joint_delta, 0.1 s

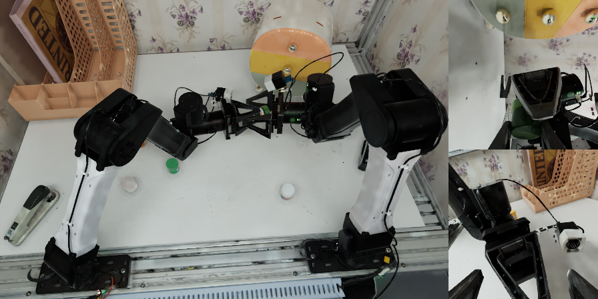R joints 5 113 43 49 -72 -6, 359 -104 121, 19 98 -11, 95 -21 -23, 88. L joints -38 137 68 69 44 -93, 365 -122 101, 15 -99 -1, 6 0 100, 30. Camera -122 -8 718, 53 -3 -85, -7 -100 -1

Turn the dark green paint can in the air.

R500501500495499495501 L499475486508499479470
